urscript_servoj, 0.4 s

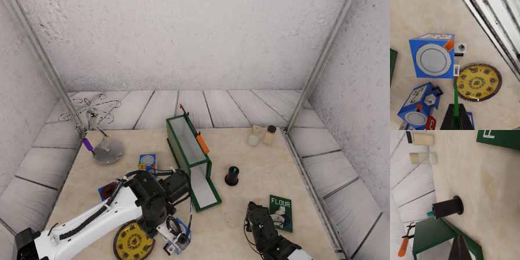R joints 32 53 10 9 33 110, 268 -244 87, 88 -9 -46, -46 6 -89, 0. L joints -52 89 84 -84 0 79, 166 93 174, 2 -1 -100, -75 67 -2, 3. Camera -75 5 863, 69 -4 -72, -4 -100 2
servoj([0.5568, 0.9184, 0.1782, 0.1578, 0.5721, 1.9180]) # right
rq_move(255) # right
servoj([-0.9156, 1.5600, 1.4664, -1.4618, -0.0046, 1.3815]) # left
rq_move(246) # left

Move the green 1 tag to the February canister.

servoj([-0.9424, 1.5556, 1.3772, -1.3770, 0.0098, 1.4234]) # left
rq_move(255) # left
